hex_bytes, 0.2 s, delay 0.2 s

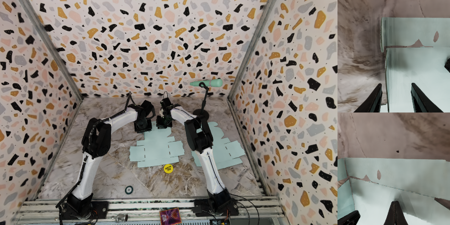R -52 843 605, -45 89 12, 89 44 12, 0. L -137 829 563, 7 98 16, 98 -10 17, 40. Camera 858, 1 75 66, 100 -1 0

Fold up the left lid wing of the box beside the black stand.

800800800800800800FFF8027FB7FD800800800930
